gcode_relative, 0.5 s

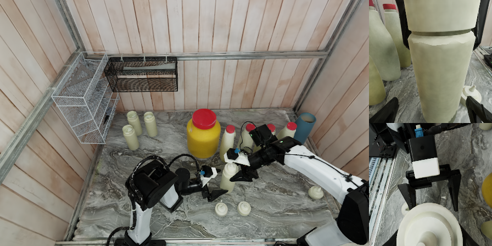R 244 -48 179, -9 73 -68, 100 7 -7, 57. L 244 -17 103, 23 -97 -8, -97 -23 0, 90. Camera -139 101 911, 66 4 -75, 3 -100 -3

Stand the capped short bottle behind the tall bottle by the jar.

T1 G91 G1 X44.8 Y-20.5 Z115.7 A2.3 B-0.9 C-19.8 S16.7
T2 G91 G1 X22.5 Y80.4 Z-6.9 A0.8 B1.8 C10.6 S90.4
